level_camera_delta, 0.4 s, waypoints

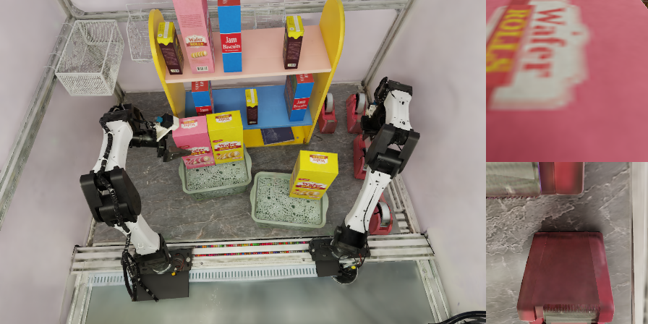R 475 915 585, -1 100 -8, 99 0 -17, 22. L -199 753 477, 91 38 14, 15 2 -99, 83. Camera 992, -1 88 47, 100 2 0

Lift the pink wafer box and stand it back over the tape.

R496451495515500497495 L500500500500500500501
